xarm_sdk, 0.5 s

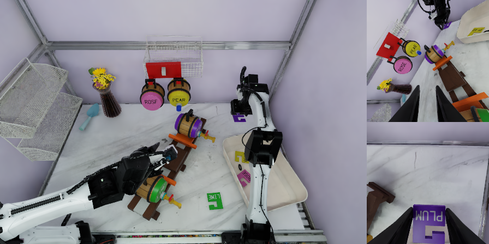R 557 -344 130, 37 7 -93, 4 -100 -5, 57. L 255 25 272, 85 -39 -35, -52 -51 -69, 29. Camera -126 -55 884, 64 -1 -77, -2 -100 0
right.set_servo_cartesian([557.0, -343.6, 130.4, -176.7, -21.9, 1.2])
right.set_gripper_position(507)
left.set_servo_cartesian([255.4, 25.4, 272.4, -117.4, -39.5, -96.5])
left.set_gripper_position(262)

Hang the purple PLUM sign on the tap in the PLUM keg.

right.set_servo_cartesian([514.8, -284.4, 186.5, -174.9, -24.0, 8.0])
right.set_gripper_position(147)
left.set_servo_cartesian([264.1, -36.8, 253.7, -106.5, -24.4, -108.2])
left.set_gripper_position(266)
